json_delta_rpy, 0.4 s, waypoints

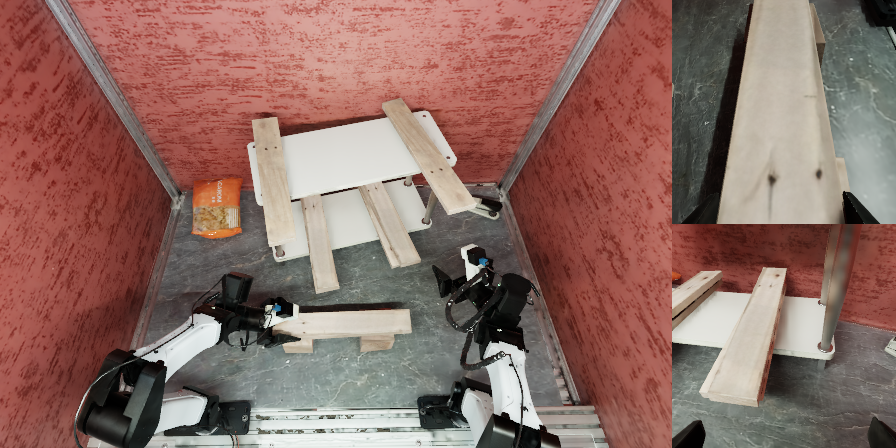R 313 -307 195, 90 35 -27, 36 -93 1, 92. L 199 93 97, 1 -84 -54, -100 0 -2, 65. Camera -99 -18 1005, 56 0 -83, -3 -100 -2

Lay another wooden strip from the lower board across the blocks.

{"right": {"position": {"x": -0.8, "y": 1.8, "z": -6.8}, "rotation": {"roll": 0.9, "pitch": 0.8, "yaw": 0.1}, "grip": 1.00}, "left": {"position": {"x": -5.2, "y": -2.0, "z": -1.0}, "rotation": {"roll": 0.0, "pitch": 1.7, "yaw": -0.6}, "grip": 1.00}}
